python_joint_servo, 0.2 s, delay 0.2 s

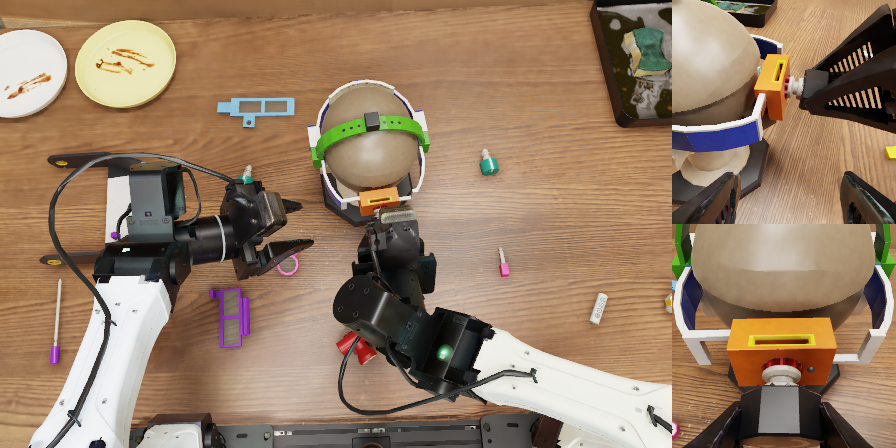R joints 61 78 41 -7 48 35, 276 -19 163, 89 7 -44, 9 -100 1, 36. L joints 0 74 45 -26 62 52, 277 95 193, 25 -89 -37, -96 -27 0, 49. Camera 36 34 888, 33 1 -94, -3 -100 -3
right.servo_j([1.067, 1.358, 0.711, -0.129, 0.845, 0.611])
right.gripper.move(0.036)
left.servo_j([-0.006, 1.298, 0.781, -0.446, 1.088, 0.907])
left.gripper.move(0.049)

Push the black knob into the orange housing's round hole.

right.servo_j([1.059, 1.366, 0.714, -0.126, 0.830, 0.601])
right.gripper.move(0.000)
left.gripper.move(0.050)
